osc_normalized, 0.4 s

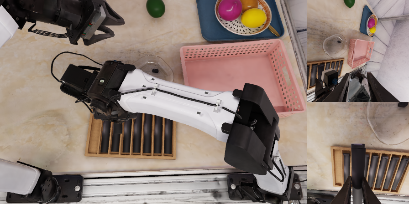R 202 104 98, 17 7 -98, 4 -100 -6, 20. L 342 97 279, 25 -69 -68, 25 -63 73, 33. Camera -5 16 710, 36 -2 -93, -1 -100 1

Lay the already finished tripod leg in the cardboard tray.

[-0.189, 0.387, -0.268, 0.010, -0.004, -0.013, 1.00, 0.000, 0.000, 0.000, 0.000, 0.000, 0.000, 0.30]
